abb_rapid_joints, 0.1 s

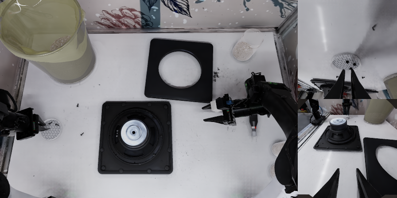R joints -6 118 77 -67 -60 -109, 335 -193 98, -5 88 -48, 100 6 -1, 41. L joints 29 109 71 -57 15 -74, 298 418 42, 5 -25 -97, 97 22 -1, 16. Camera 147 2 848, 31 1 -95, 0 -100 -1
T_ROB_R: MoveAbsJ [-5.7,117.8,77.4,-67.2,-59.8,-109.2], vmax, fine, tool0;
T_ROB_R: g_MoveTo 40.7;
T_ROB_L: MoveAbsJ [28.8,108.8,71.1,-57.1,15.4,-73.7], vmax, fine, tool0;
T_ROB_L: g_MoveTo 15.6;

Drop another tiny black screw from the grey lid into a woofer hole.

T_ROB_R: g_MoveTo 40.4;
T_ROB_L: MoveAbsJ [29.4,109.8,68.8,-53.4,15.5,-75.8], vmax, fine, tool0;
T_ROB_L: g_MoveTo 14.9;
